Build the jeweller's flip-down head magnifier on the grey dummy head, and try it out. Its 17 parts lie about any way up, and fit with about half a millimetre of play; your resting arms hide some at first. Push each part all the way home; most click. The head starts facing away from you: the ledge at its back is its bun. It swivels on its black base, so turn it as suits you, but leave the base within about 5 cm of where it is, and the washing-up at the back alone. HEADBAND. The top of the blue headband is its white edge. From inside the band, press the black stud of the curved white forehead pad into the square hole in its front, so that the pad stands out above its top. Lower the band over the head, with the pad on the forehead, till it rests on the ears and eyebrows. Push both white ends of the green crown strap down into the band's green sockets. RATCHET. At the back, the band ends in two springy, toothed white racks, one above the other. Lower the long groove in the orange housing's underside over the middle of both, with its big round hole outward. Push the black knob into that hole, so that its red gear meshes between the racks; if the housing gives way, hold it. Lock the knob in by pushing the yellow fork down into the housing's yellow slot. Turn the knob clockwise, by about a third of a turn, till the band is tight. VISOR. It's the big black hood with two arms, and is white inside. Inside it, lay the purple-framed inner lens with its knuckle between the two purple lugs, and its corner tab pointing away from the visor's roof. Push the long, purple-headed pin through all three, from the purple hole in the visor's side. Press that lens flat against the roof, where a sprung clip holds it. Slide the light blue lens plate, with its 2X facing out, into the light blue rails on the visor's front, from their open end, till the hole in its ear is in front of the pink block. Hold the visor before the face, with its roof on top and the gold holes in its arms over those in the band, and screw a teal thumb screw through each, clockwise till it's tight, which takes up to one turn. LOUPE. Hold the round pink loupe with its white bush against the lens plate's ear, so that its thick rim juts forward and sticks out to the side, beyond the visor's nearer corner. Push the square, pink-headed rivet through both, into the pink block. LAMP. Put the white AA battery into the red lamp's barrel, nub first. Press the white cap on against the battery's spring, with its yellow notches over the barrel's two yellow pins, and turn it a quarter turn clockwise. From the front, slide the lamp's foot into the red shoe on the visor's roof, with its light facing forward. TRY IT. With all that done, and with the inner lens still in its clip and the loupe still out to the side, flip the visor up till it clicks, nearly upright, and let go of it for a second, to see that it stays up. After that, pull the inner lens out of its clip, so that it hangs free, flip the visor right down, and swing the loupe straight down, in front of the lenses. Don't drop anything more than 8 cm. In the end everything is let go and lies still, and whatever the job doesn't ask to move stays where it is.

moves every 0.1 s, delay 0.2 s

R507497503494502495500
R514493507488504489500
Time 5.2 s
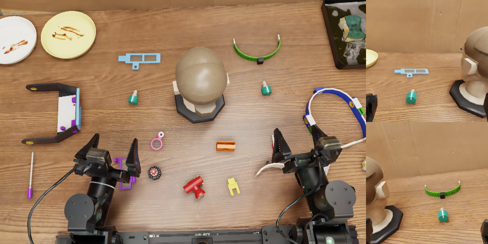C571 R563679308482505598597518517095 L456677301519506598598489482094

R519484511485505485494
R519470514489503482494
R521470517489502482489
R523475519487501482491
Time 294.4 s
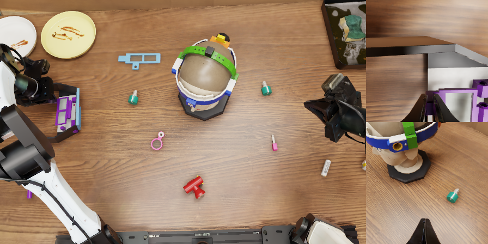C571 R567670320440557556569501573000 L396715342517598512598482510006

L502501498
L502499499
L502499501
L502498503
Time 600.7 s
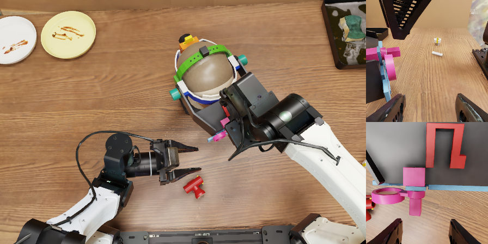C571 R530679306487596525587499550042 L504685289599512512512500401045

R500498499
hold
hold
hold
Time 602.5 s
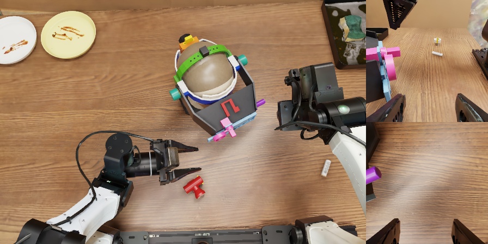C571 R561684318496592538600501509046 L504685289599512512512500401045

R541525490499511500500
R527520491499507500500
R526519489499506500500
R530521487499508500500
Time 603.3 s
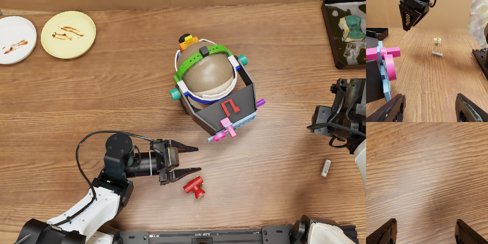C571 R588693316508590542597501478051 L504685289599512512512500401045

R536524477500512499500
R523521481498507500500
R521521480498507500500
R523522477499509500500
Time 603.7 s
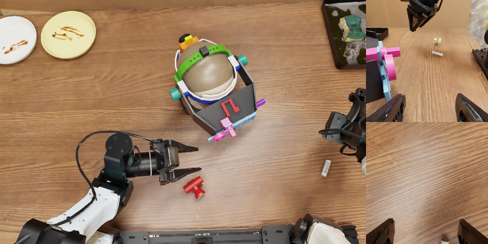C571 R598696312515589543594501465055 L504685289599512512512500401045

R530524471499512500500
R529525468499513500500
R527525467499512499500
R522524468499511500500
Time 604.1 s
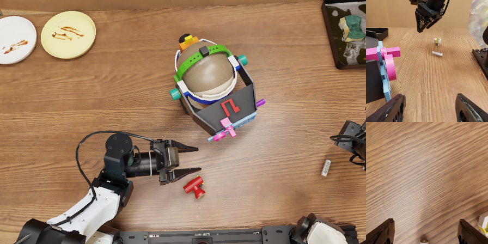C571 R608700306522588542588501452055 L504685289599512512512500401045

R514520476498507500500
R509519479498505501500
R507518480499505500500
R506518479499505500500
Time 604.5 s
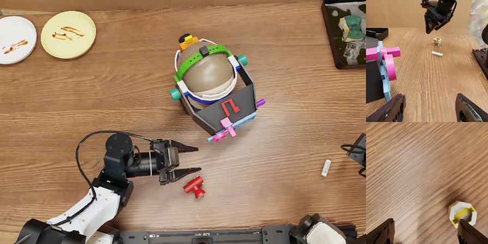C571 R617704298530587540580500440055 L504685289599512512512500401045

R504517481498504501500
R503516484498503501500
R501515486498502501500
R500515486498502501500
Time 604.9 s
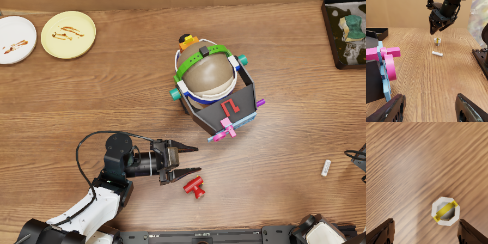C571 R620705294533586539576500435055 L504685289599512512512500401045

R500515487
R500515487498502501500
R499515488
R497514490
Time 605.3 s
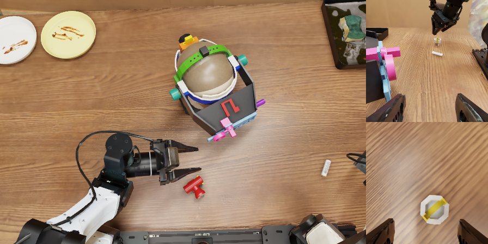C571 R622707291536585538573500432055 L504685289599512512512500401045

R496512492
R495512494
R495512494
R495512494
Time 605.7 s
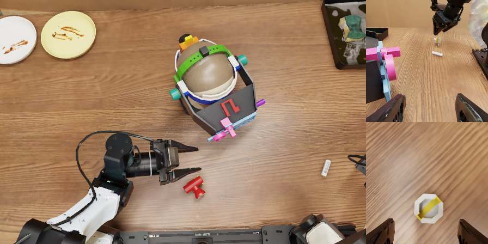C571 R623707290536585537572500431055 L504685289599512512512500401045

R495512494
R496509495
R498505497
R499503499
hold
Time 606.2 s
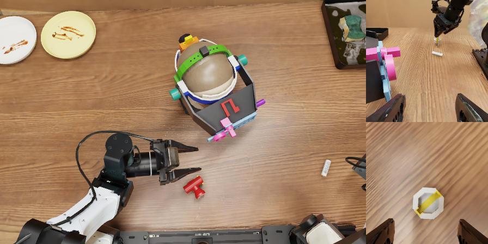C571 R622709289535586536573500431055 L504685289599512512512500401045

hold
hold
R504508503500502501500
R507514506
R506520505499503502500
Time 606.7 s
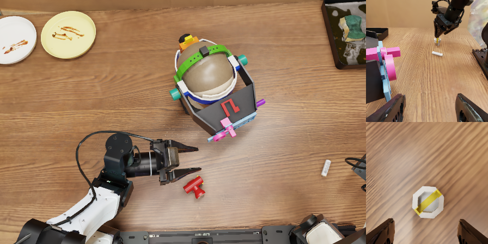C571 R622710288535586536573499432055 L504685289599512512512500401045

R503520503498504503500
R502516502498504502500
R502512502498504502500
R502511501498504501500
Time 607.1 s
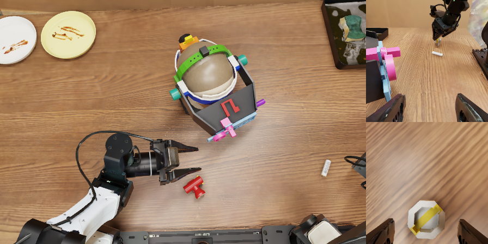C571 R625715291536586537572500431055 L504685289599512512512500401045

R503511501498503501500
R503511501498503500500
R502511501498503501500
R500508500498503501500
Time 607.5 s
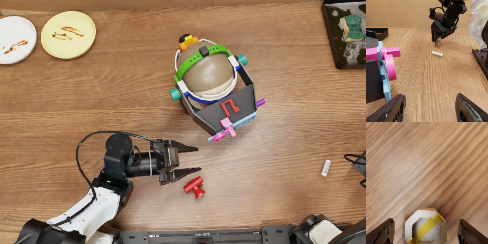C571 R626717292536586537571501429055 L504685289599512512512500401045

R499506499498503501500
R500503499
R500503499
R500503499
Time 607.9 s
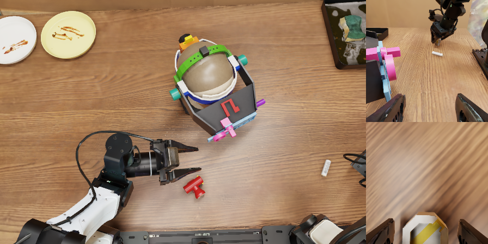C571 R627719292536586536570501429055 L504685289599512512512500401045

R500504499
R500503499
hold
hold
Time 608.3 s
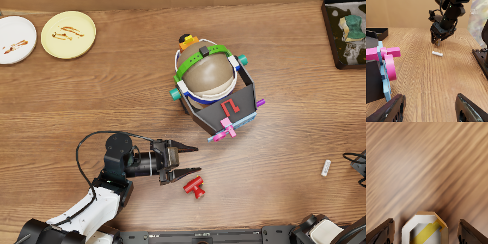C571 R626720292536587535569501428055 L504685289599512512512500401045

hold
hold
hold
R500499501500499500460
